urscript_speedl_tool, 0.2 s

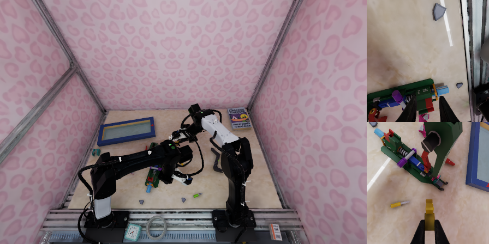R -32 719 466, -65 76 -8, -41 -26 87, 13. L -94 774 272, -15 98 -12, -33 -17 -93, 30. Camera 884, -1 77 64, 100 2 0

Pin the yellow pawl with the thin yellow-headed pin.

speedl(in_tool([0.000, 0.000, 0.000, 0.00, 0.00, 0.00]), a=5) # right
rq_move(255) # right
speedl(in_tool([0.035, -0.107, 0.025, 0.22, -0.25, 0.33]), a=5) # left
rq_move(172) # left
